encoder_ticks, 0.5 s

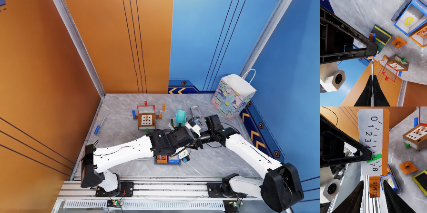R joints 21 72 47 -33 -65 -18, 189 -69 206, -10 92 -37, 82 -13 -56, 42. L joints -71 89 85 -54 -32 91, 208 -23 254, 66 -25 -71, -27 81 -52, 3. Camera -124 54 879, 64 1 -76, 1 -100 0
2288,2862,2578,1670,1313,1843,42,1242,3055,3020,1434,1685,3088,3

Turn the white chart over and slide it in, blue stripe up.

2172,2886,2658,1415,1265,1615,42,1243,3045,3025,1432,1687,3079,0
